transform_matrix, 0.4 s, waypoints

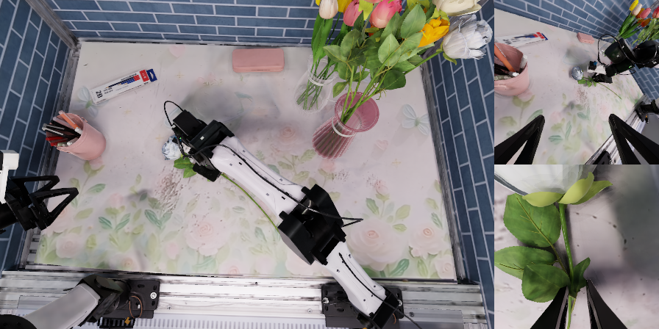R 341 85 14, 7 8 -99, 88 -47 2, 24. L 236 380 196, 59 -59 -54, -35 -80 49, 92. Camera 146 -9 747, 26 0 -96, 3 -100 1
right matrix: 0.467 0.882 0.066 0.341 0.878 -0.472 0.080 0.085 0.102 0.021 -0.995 0.014; gripper: 0.024
left matrix: 0.727 -0.349 0.592 0.236 0.101 -0.798 -0.595 0.380 0.679 0.492 -0.544 0.196; gripper: 0.092

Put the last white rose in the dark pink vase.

right matrix: 0.448 0.890 0.088 0.344 0.877 -0.456 0.154 0.107 0.177 0.008 -0.984 0.013
